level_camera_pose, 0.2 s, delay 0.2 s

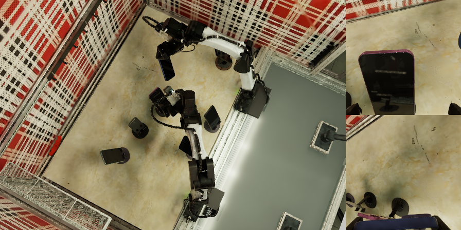R -43 1295 630, -54 84 -6, 64 46 61, 72. L -26 1389 441, -59 57 56, 71 5 70, 93. Camera 1563, 0 97 25, 100 0 0
R489824408446584494564546561072 L494847360441557556571505570093

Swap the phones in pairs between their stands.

R489824408446584494565546561030 L498837369429539559570524567094
